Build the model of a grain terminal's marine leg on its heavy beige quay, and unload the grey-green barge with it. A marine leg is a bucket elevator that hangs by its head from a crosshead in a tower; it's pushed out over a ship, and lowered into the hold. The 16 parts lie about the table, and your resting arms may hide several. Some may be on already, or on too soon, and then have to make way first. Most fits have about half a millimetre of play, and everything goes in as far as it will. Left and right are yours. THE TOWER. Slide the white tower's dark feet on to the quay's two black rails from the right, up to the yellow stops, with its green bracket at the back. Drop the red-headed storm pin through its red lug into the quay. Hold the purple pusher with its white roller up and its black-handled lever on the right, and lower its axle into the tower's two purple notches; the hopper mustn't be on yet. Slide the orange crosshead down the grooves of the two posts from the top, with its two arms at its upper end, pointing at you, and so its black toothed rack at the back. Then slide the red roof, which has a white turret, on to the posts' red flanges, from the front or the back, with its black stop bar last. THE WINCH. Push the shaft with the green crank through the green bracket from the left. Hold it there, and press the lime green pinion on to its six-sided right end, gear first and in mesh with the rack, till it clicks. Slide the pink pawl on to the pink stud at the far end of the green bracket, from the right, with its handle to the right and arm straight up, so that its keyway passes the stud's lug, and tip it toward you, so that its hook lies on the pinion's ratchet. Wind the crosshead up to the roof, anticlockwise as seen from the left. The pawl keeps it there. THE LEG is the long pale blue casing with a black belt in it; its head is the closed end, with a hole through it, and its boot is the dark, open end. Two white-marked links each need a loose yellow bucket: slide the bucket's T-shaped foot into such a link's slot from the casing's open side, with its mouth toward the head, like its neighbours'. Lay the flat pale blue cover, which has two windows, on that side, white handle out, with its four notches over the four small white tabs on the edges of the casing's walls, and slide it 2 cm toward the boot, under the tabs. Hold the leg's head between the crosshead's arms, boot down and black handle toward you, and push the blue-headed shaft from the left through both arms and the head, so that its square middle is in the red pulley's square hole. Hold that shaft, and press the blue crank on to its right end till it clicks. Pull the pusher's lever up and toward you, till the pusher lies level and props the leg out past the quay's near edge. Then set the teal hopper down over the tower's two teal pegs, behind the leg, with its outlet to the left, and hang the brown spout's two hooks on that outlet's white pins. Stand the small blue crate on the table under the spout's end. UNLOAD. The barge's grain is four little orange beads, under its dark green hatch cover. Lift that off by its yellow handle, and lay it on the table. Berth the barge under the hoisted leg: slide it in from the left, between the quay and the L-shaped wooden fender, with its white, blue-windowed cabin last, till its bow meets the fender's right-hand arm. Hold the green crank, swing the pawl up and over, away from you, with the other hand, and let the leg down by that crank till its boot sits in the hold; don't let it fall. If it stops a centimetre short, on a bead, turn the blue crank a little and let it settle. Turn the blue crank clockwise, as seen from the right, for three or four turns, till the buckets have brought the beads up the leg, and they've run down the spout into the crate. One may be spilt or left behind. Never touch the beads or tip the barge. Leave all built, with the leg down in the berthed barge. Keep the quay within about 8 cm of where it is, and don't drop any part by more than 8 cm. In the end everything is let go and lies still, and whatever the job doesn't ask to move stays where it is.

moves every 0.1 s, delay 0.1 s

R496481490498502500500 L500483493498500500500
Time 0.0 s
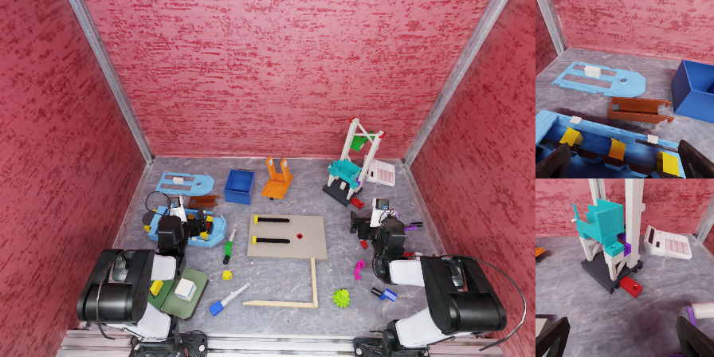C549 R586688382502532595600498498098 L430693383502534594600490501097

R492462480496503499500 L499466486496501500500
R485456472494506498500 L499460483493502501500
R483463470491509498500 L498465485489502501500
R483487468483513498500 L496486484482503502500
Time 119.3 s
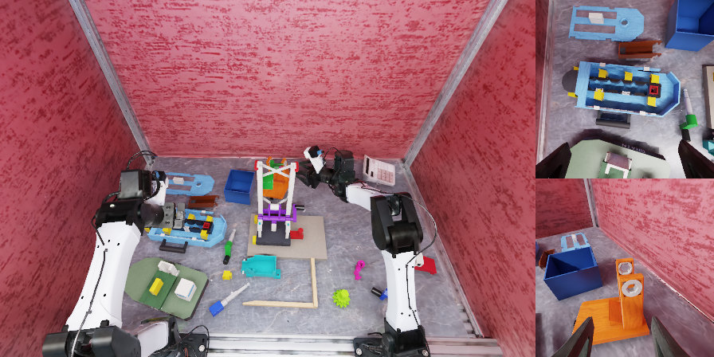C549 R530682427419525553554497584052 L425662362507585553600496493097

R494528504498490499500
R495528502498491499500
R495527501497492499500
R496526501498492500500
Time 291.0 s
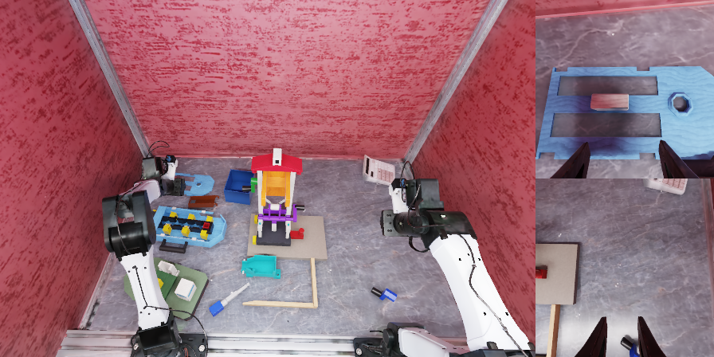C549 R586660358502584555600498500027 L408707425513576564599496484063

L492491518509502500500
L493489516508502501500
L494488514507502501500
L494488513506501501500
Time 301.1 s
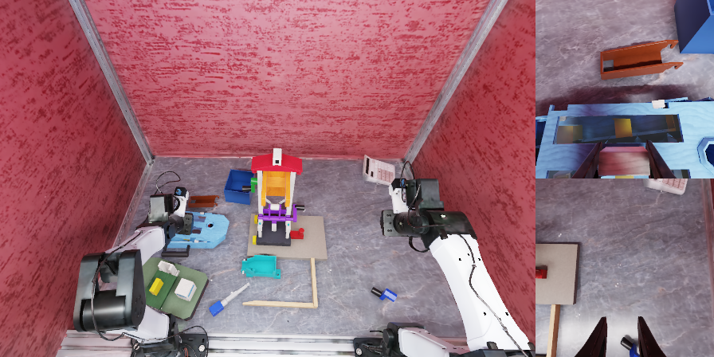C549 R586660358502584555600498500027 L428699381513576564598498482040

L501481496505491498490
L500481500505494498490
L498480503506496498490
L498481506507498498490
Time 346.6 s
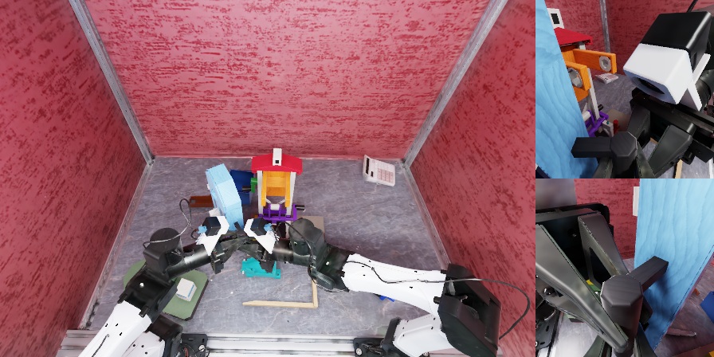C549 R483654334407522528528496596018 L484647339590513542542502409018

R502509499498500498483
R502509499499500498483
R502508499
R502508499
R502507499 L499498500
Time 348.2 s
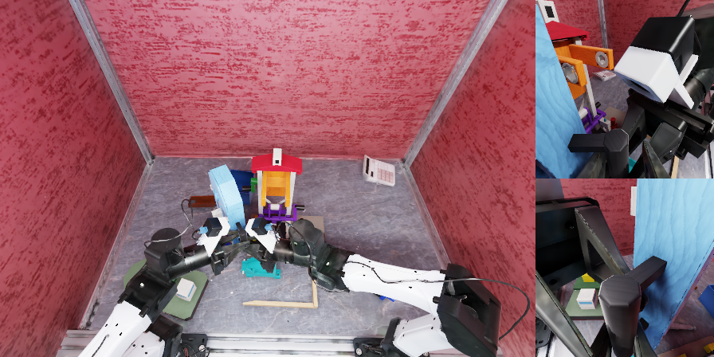C549 R484656335408524530530497595018 L485648338591514540540501409034

R499496497 L500495502
R499497497 L500495502
R499497497 L500495502
R499497497 L500495501
R499497497 L500495501
R499497497 L499495502
R499497497 L499496501
R498497497 L500496501
R498498497 L500497501
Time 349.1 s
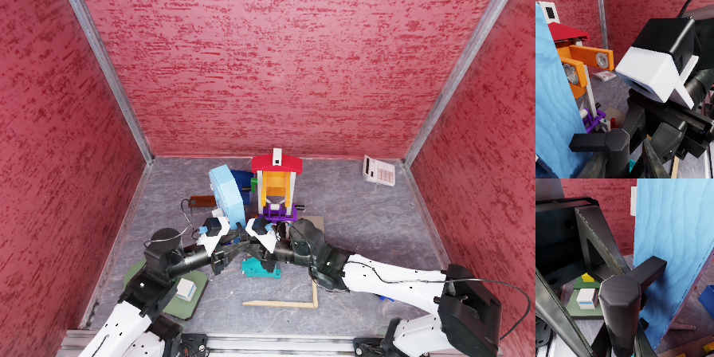C549 R484655335408524530530497595018 L485648338591514540540500409034

R498498497 L500497501
R498498497 L500497501
R498498497 L500497500
R498498497 L488496494
R498498497 L475495487
R498499497 L466495481501500501500
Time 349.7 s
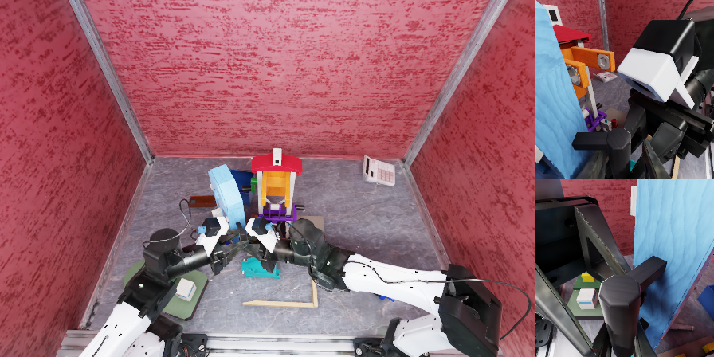C549 R484655335408524530530496595018 L482646338590512542542502409034

R498499497 L466502476497502502500
R495478504504501508490 L474534484479502507500
R491453511509502516490 L479564499463500509500
R495445501512509520490 L483573506455497507500
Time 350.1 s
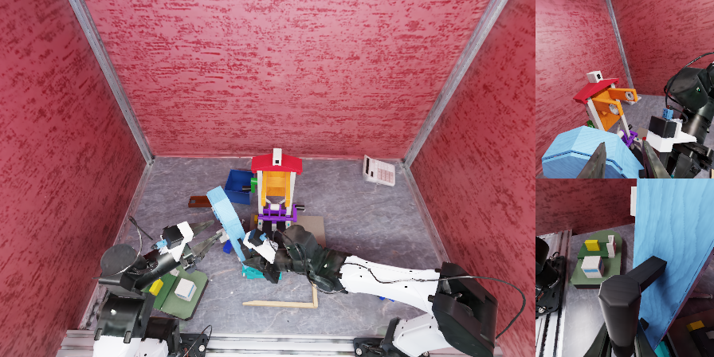C549 R487670331413543523527503596018 L469628334585497553551527418034

R502448488512515520490 L484572509453494504500
R506451483512516519490 L488570507455494502500
R511458480510519518490 L485569507456492501500
R514466484508523516490 L482567508456489501500
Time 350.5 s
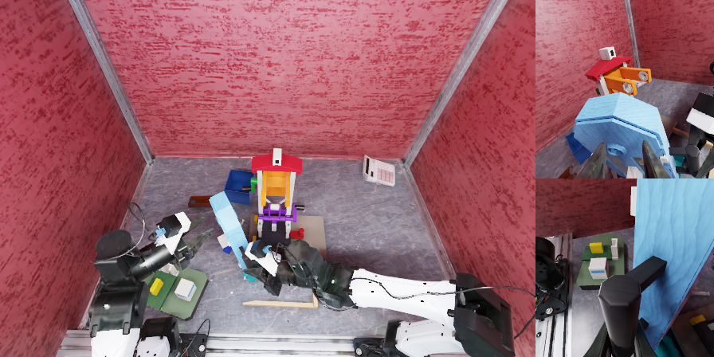C549 R488667323413540530532499595018 L463632338579510560557520421034

R516472491506525515490 L483565506458489500500
R519473490505527515490 L482565505457488500500
R522474491505530515490 L481567504457486500500
R522476497504529514490 L483564502459488499500
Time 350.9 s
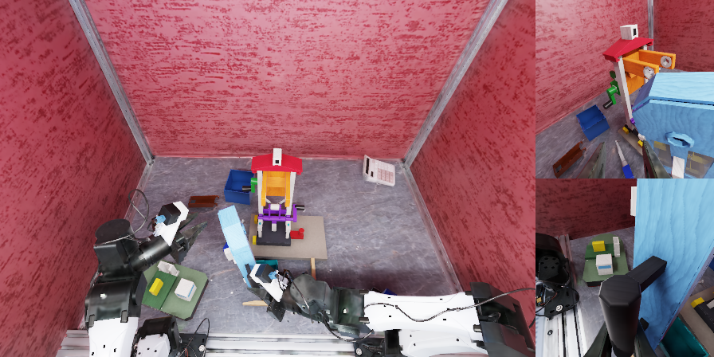C549 R492667311417537542544495590018 L457635344570521568567514427034

R524477504504527513490 L480566502458486499500
R525479513503527512490 L477568502457483499500
R526480517503526512490 L474567503456481500500
R524481515503523511490 L472569501455480500500
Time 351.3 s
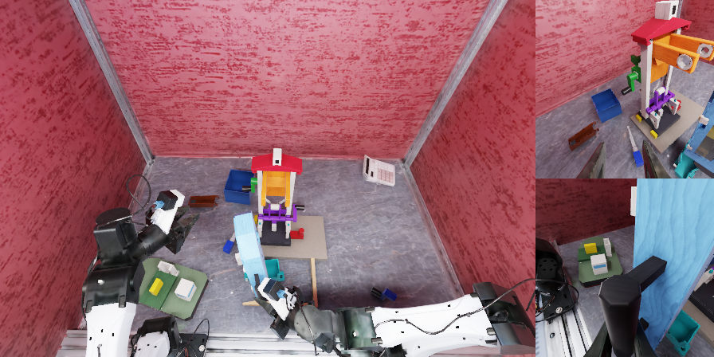C549 R495666306423534554555493583018 L451637349560530574576510435034

R521484515503520510490 L472570500454479500500
R519487517503518509490 L472572497454478500500
R516490522503516508490 L472572495454477499500
R513493524503513508490 L472572492454477499500
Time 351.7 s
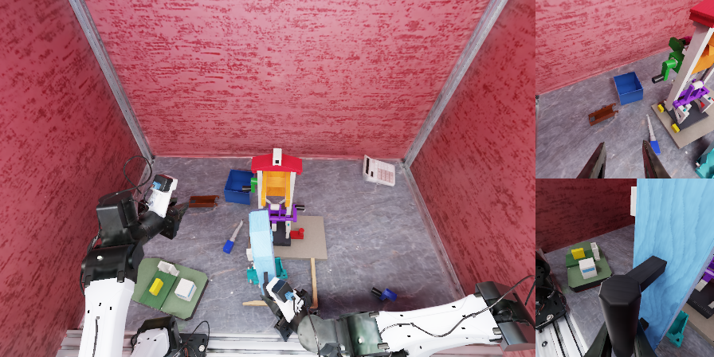C549 R500664307430531564566494575018 L440641359539546580589505454034

R510494525502511508490 L476570488456479499500
R508492525502510509490 L480569484457481499500
R504488522502507510490 L485566478460484498500
R502487515503505509490 L492562472463489497500
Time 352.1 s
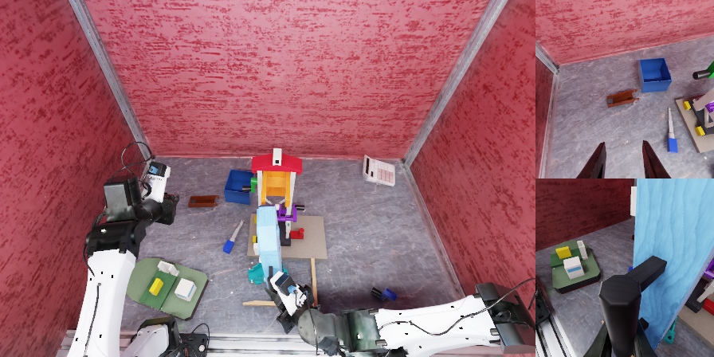C549 R502667312434531568570493571018 L431645366520559578596502473034

R501486510503504509490 L495562469465491496500
R500485507503504509490 L497561468465492496500
R500485507503505509490 L499560469465493496500
R501484508503505509490 L499560469465494495500
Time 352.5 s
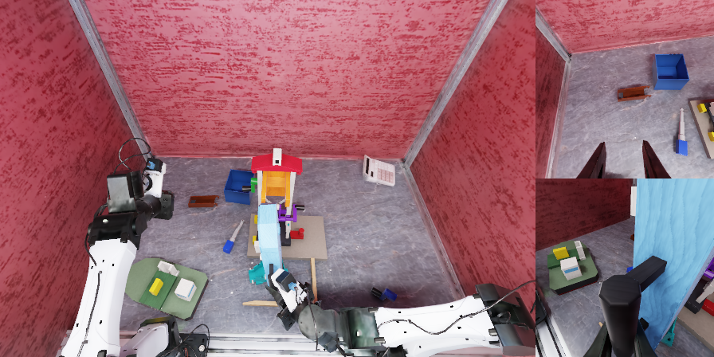C549 R502667313434531568570493571018 L427647369511563577599503483034

R501485508503505509490 L500560468466494495500
R501485508503505508490 L500559467466494495500
R501486507502505507490 L500558467466494495500
R501487506502504506490 L503557465467496495500
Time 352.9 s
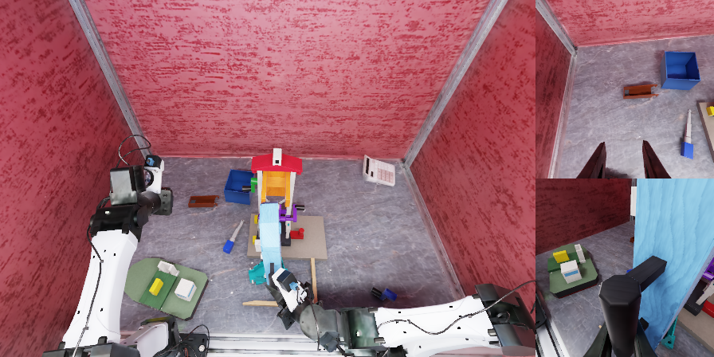C549 R503666314434529569571494570018 L425648371506567574599503489034

R500491503501502505490 L505557463468497494500
R500494502501501503490 L508556460469499494500
R500498500 L508556461469499494500
L509555461469500494500
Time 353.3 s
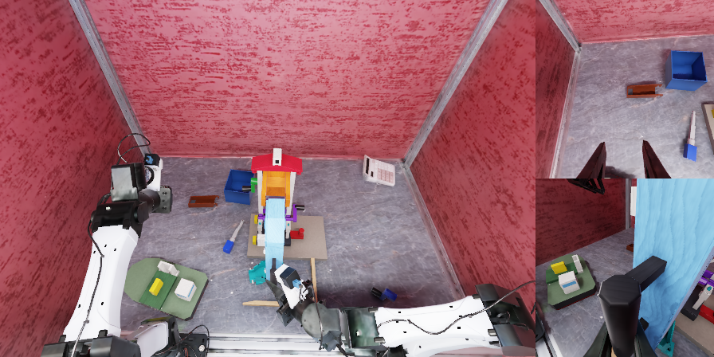C549 R503663315435524572574497567018 L424648371503568573600504492034

R500502499 L509555461470500494500
R500503499 L509552461471500494500
R499502499 L507545462474500495500
R499502499 L507539464477500495500
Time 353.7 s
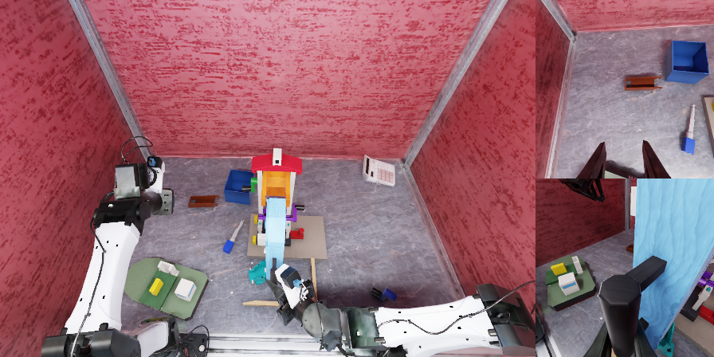C549 R503663315435523572574497567018 L424652371504572569600502492034

R499502499 L506534467480501496500
R499502499 L505527471483501497500
R499502499 L504520475486501498500
R499502499 L503514480489500498500
